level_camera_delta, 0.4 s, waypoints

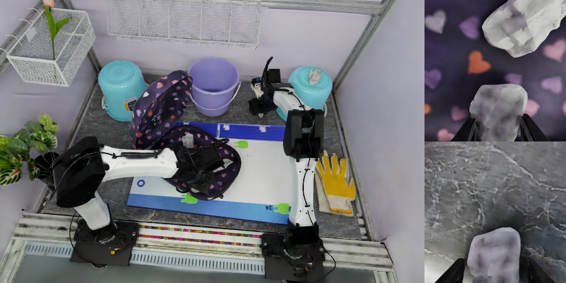R 221 847 706, -16 90 42, 94 1 35, 62. L -17 811 338, 18 96 21, 89 -7 -45, 43. Camera 865, 2 85 53, 100 -2 0

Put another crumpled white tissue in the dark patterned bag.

R501499500499498500491 L499490499501499500515
